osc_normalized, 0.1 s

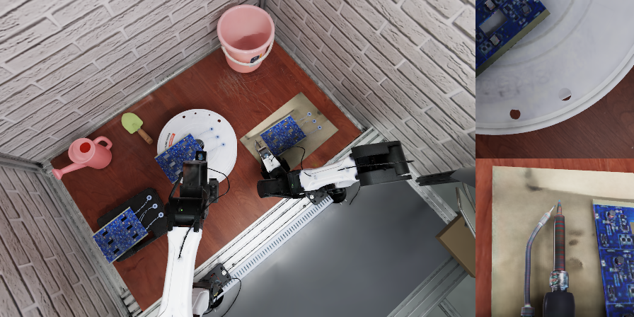R 224 -177 29, 74 -21 -64, -12 -98 19, 29. L 273 72 182, 26 -22 -94, -65 -76 0, 40. Camera 145 41 918, 17 -14 -98, -63 -78 0

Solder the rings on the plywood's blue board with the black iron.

[0.000, 0.000, 0.000, 0.000, 0.000, 0.000, 0.00, 0.000, 0.000, 0.000, 0.000, 0.000, 0.000, 0.12]
